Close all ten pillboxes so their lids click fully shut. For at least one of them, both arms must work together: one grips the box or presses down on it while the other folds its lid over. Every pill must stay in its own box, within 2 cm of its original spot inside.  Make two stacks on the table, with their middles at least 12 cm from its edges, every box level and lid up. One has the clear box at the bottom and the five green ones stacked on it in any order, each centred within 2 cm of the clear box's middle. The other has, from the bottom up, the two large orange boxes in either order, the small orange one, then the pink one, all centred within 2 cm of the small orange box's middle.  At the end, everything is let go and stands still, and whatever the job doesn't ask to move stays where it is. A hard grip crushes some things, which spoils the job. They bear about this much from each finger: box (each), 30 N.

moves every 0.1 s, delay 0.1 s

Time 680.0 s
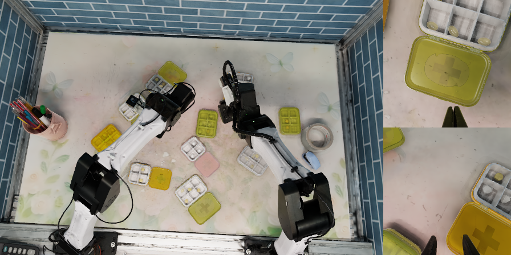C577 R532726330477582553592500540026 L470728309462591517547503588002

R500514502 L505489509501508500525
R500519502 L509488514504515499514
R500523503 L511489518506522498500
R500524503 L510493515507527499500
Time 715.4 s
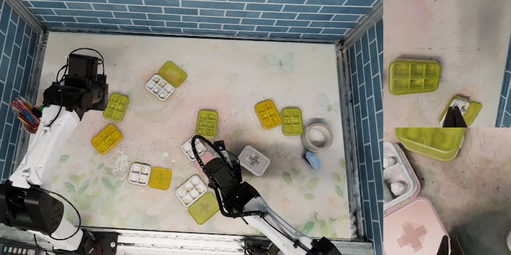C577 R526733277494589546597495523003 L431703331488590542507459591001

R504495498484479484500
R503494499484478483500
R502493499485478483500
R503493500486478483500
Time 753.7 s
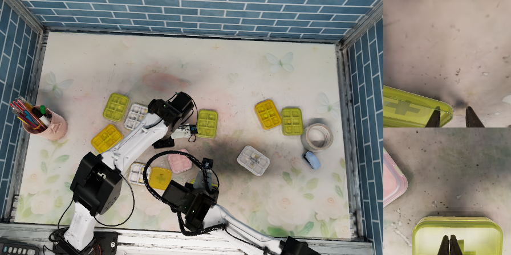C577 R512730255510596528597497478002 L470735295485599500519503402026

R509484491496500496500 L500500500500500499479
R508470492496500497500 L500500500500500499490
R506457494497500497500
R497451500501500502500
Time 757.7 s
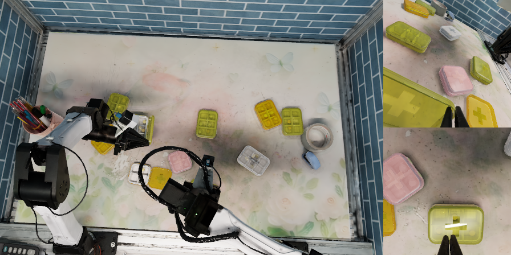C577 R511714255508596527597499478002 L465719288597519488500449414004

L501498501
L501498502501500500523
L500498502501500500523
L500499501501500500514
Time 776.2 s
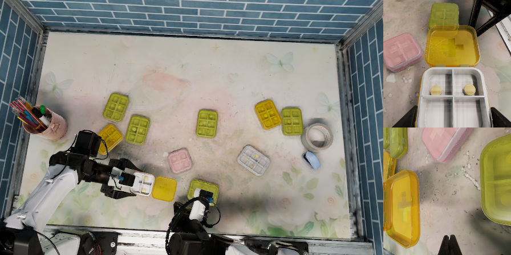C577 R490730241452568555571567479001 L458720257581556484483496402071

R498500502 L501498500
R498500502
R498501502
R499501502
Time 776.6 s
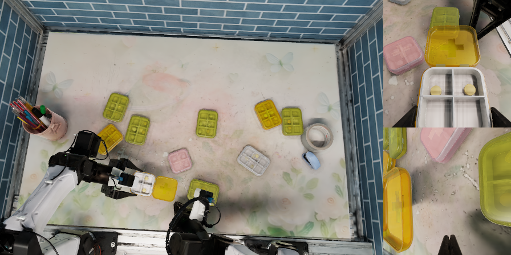C577 R490730242451568555571567479001 L458720257582555484483497402071

hold
hold
hold
hold
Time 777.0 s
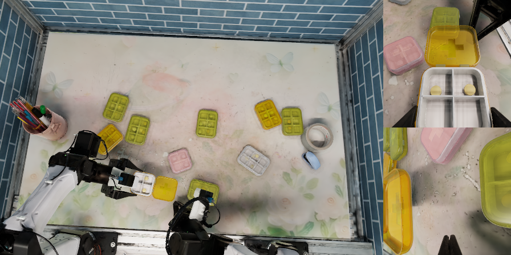C577 R489730242451567556570568479001 L458720257582555484483497401071

hold
R498500505 L500502500
R495499509 L500503500
R490498515 L500503500
R483496517
R481487515500497501500
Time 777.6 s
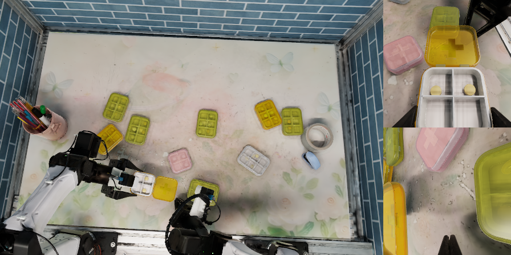C577 R490732245454568557570567476001 L458720257582555484483497401071

R484480511500496501500
R491474504500496501500
R498472499499496500500
R499466497499496500500
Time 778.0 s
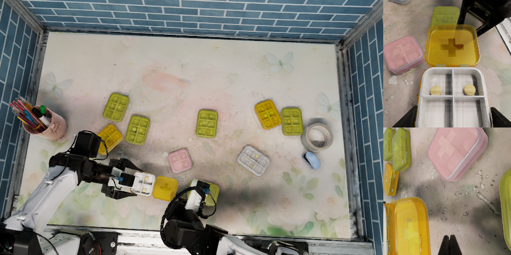C577 R487729249455568558570567476001 L458720257582555485483497401071

R497462498499496501500
R493463499499496500500
R491465499499496499500
R488472500499497499500 L499504500
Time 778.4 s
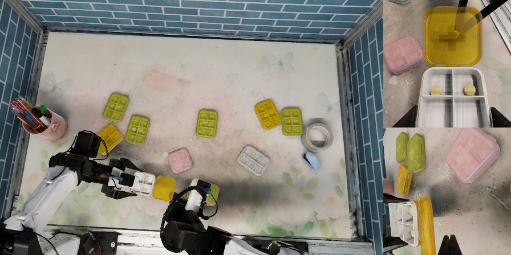C577 R486719249453567558569568477001 L458720257582555485483497401071

R485476501499497499500 L499507500
R482484501499497499500 L500512500
R478492502499497499500 L500516500
R476503502499497498500 L500520501
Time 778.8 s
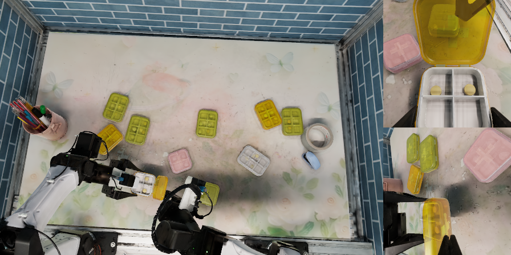C577 R482712251452566558569569477001 L458722257582555484483496401071

R476509503499497498500 L500522502
R475510504 L500523503
R472509506500497502500 L500523504
R469509506500497503500 L500522505
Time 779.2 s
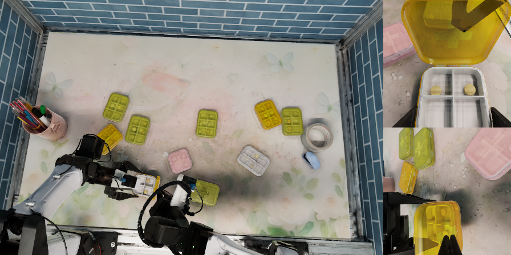C577 R477718252456570557572565476001 L458729256582555483483495402071

R468510506500497504500 L500521505
R469508505500497504500 L500516505
R472506505500497504500 L500512504
R475502504500497504500 L500508504
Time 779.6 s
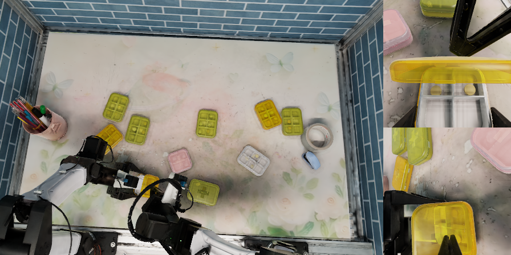C577 R471725254456570557573565476001 L458735256582555483483495402071

R478501504500497504500 L500507503
R483498502500497504500 L500505502
R487496501500497503500 L499505501
R489493500500497503500 L499505501
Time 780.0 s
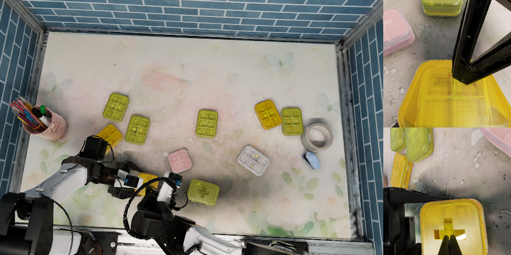C577 R467728255455569557572566477001 L458736257583554484483497401071

R490493500500497502500 L499504500
R491494500500497502500 L498504500499500501518
R491494500500497502500 L498505500499500501518
R492495500500497501500 L498504500500500501512
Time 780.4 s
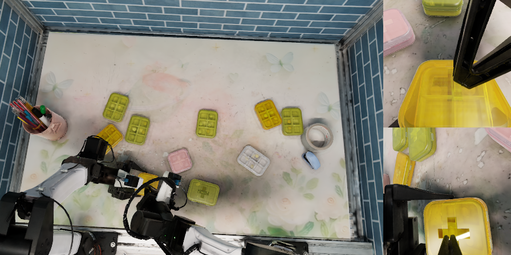C577 R466727255454568557571567477001 L458736257583553484483497401082

R495497500 L498504501
R498500500 L497504500
L497504500
R496506501 L495500501
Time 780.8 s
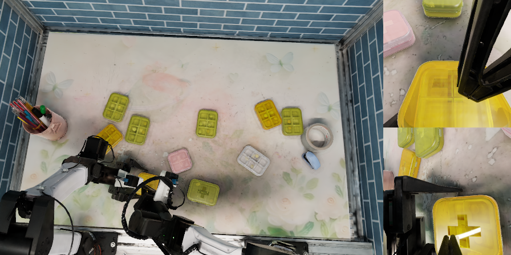C577 R464726255452568556571567479001 L459736257584553484483497401087

R491509503 L494497501
R487512504 L490492502
R487511504 L487487502
R493511502 L484481503
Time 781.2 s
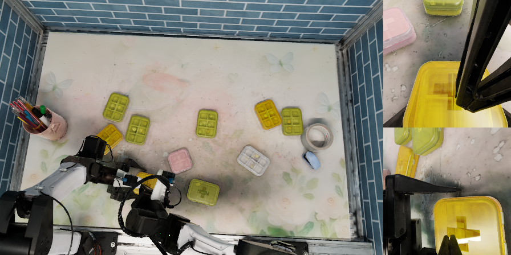C577 R461728256452568556571567479001 L457736257583553485484497401088

R499512500 L486477503
R503512499 L489476502502503500500
R504512499 L492477500502503499500
R504511499 L494480499501503499500
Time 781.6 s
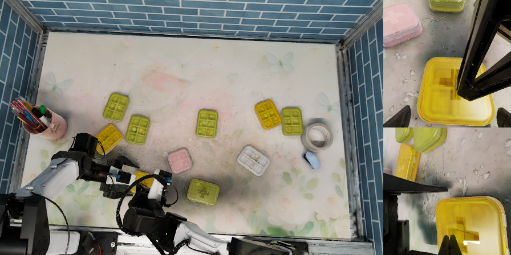C577 R459730256451567556570568479001 L452733259582555485485495401088

R504509499 L495481499501502498500
R504507499 L495481500502502498500
R504506499 L497483500502502498500
R505506499 L497483501503502499500
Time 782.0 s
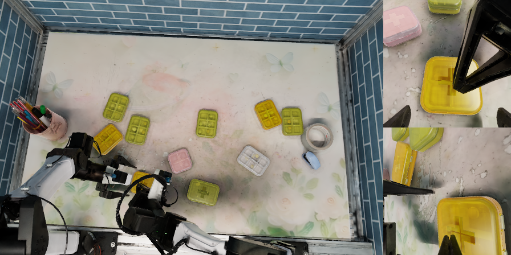C577 R459731256451567556570568479001 L450730259582555484484494401088

R505506499 L497482501503502499500
R505506499 L497483502503501499500
R506507499 L499485502503501498500
R505506499 L500487501502501498500
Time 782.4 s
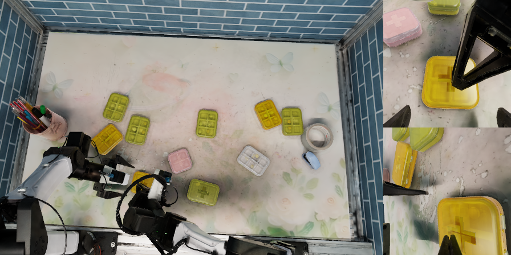C577 R459732256451567556570568479001 L449729259582555483484495401088

R505506499 L501488501502501498500
R505506499 L501488502502501498500
R505506499 L501489502503501498500
R505506499 L501490502503500498500
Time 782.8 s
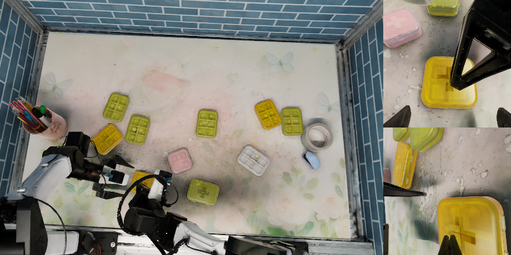C577 R459732256450566556569569479001 L448728259582555483483495402088

R505506499 L501493501
R505506499 L502496500
R505505499 L502498500
R505505499 L502498501
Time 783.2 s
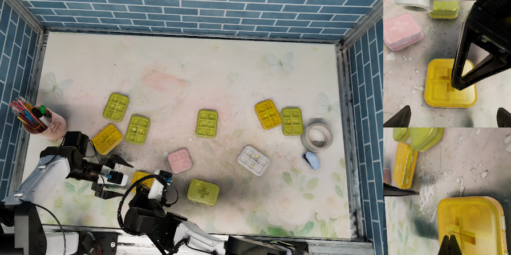C577 R459732256450566556569569479001 L448726259582555484483497402088

R505505499 L502499501
R504504499 L502499501
R503504500
R503504500
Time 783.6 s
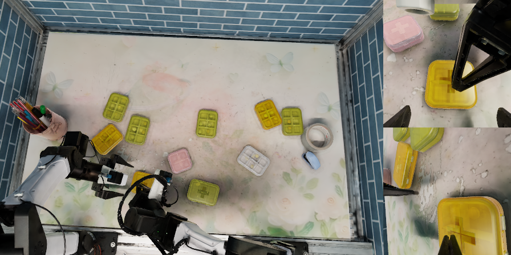C577 R459732256450566556569569480001 L449726259582554484483497402088

R503504499
R503504499
R503504500
R503503500
R503503499
R503503499
R503503500
R503503500
R509495498499500495500 L497494500495497504500
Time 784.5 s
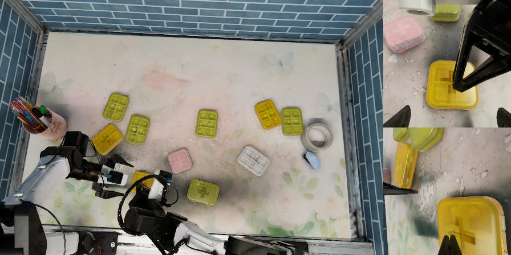C577 R459732256450566556569569480001 L449726259583554485483498401088

R514488497498499491500 L494487499491494508500
R523480501499496485500 L488484509491489513500
R526472506501493482500 L483487516492485517500
R529469514502490482500 L479494521492483518500
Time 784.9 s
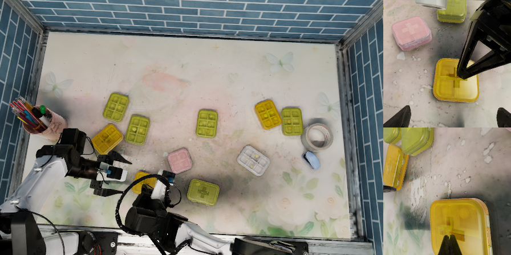C577 R465731256459573555578559478001 L448721262581558488490494401088

R528466518503488485500 L477500523492481518500
R518464519504488491500 L477503522493483516500
R512460520504487496500 L478504523495483515500
R509459521504486498500 L479503525497483514500
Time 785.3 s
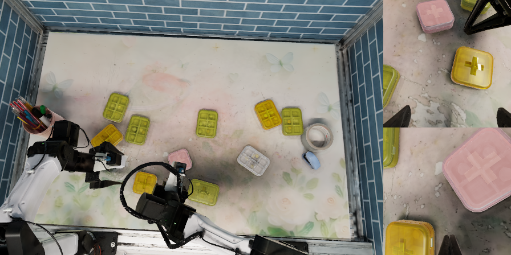C577 R483730261480584550593533482001 L443719269574568497507488401088

R510460523504487499500 L479503526499483513500
R510461526503487500500 L479502527500482512500
R510462527503486500500 L478502528501482512500
R510463528503486500500 L478501529502482512500
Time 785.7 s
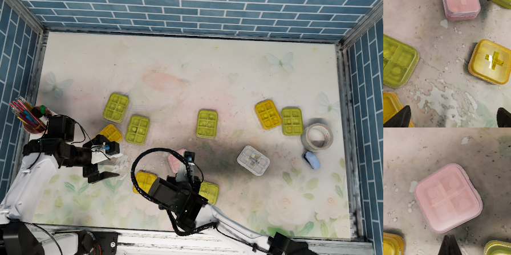C577 R495728266490589544598517489001 L439720275567574506524486404088

R510463530503485502540 L478500530503481511500
R509463531504485503540 L478499531503481511500
R508462534504485504540 L478499531504480510500
R507463535504484504540 L478499532505480510500
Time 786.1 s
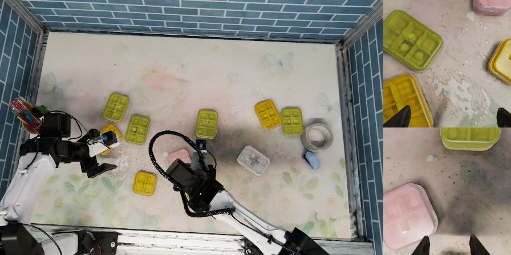C577 R509727272499594535600502496045 L435720280560579515540487409088

R506463537504484505531 L478500532505480509500
R505461540505484506511 L478499532506480509500
R493461535508487509500 L482499526505484507500
R494463536509487509500 L482500525506485507500
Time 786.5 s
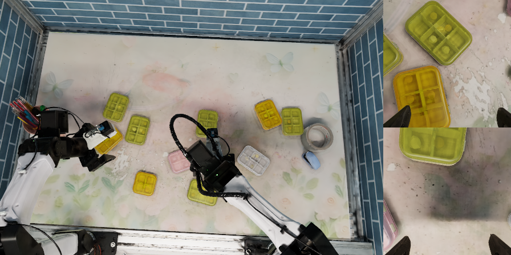C577 R522726278505597526600494504080 L431721287552582525555490417088

R498465538508486508500 L482501524506485507500
R505465544507486507500 L481502526506484507500
R499466542510489509500 L483502520506487506500
R499471541509488508500 L486505513504490505500
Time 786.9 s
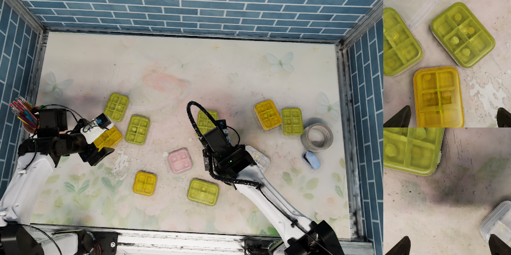C577 R530723283506598520599491512080 L429721292546582533565494424088

R502475541507487507500 L488509507502493504500
R508475547506486507500 L490510504502494504500
R503475545509489507500 L490508505502495504500
R504476543510488507500 L491506505502496505500
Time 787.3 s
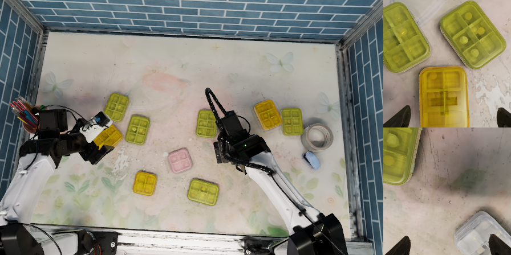C577 R539723288506599513598491519080 L428722292544583536569495428088

R506478543509487507500 L491503507503497505500
R512479549508487507500 L491502506503497505500
R508479547510490507500 L492502506503498504500
R508481546510489508500 L492503505503498504500
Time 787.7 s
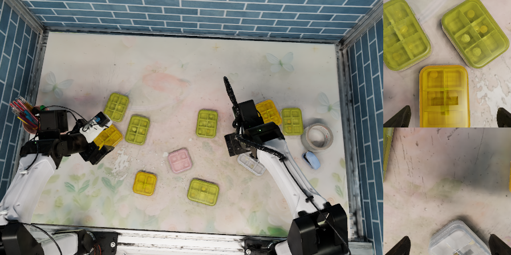C577 R548723293506600507596492526080 L427723293542583536570495429088

R510482545510488508500 L494502505502498503500
R516483551509487508500 L495501503501498503500
R511482547511490507500 L496500502
R512483547511490507500 L498500501
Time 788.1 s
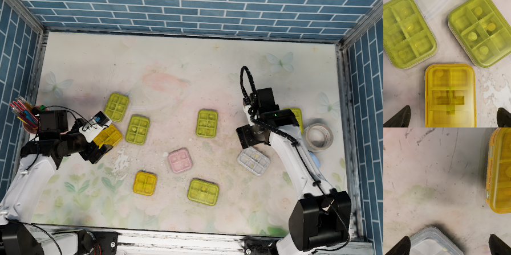C577 R557725299504600501595496531080 L426724294539584538571498430088

R511483545511490507500
R513484549512491507500
R514485547513493507500
R510484544514494506500
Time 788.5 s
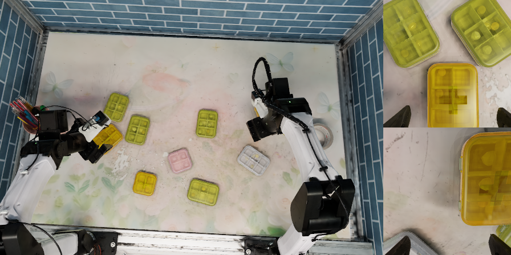C577 R565726304502600496593500536080 L426724294538584539572499431088

R504482543515495505500
R501481544516497505500
R500481543517498505500
R500481541517498504500
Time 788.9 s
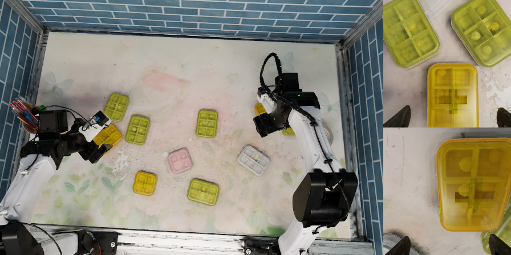C577 R569727307500600495593502537080 L426724294538584539572499431088

R499481540517499504500
R499481541517499504500
R499481542517499504500
R500481541517499504500
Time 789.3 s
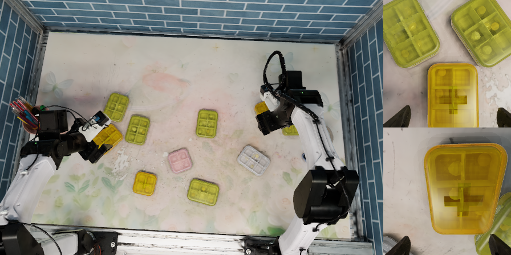C577 R571727309500600495593502537080 L426723294538584539572499431088

R498481539517498504500
R495480537516498503500
R494480536516498503500
R493480536517498503500
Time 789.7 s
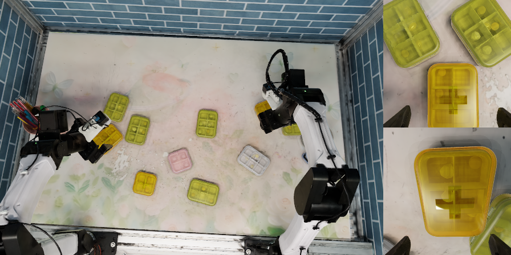C577 R573727310499600495593502536080 L426723294538584539572499431088

R493481535517498503500
R493481535517498503500
R494481534516498503500
R496484529514499502500
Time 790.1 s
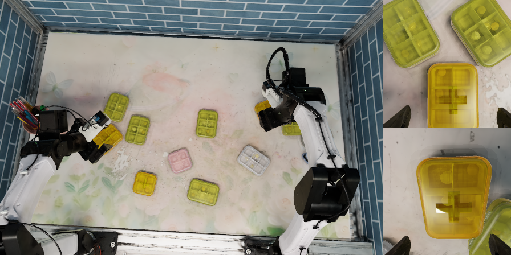C577 R572726313498600499593502536080 L426723294538584539572499431088

R498489521511499501500
R499493512507500501500
R500494507504500500500
R500495503
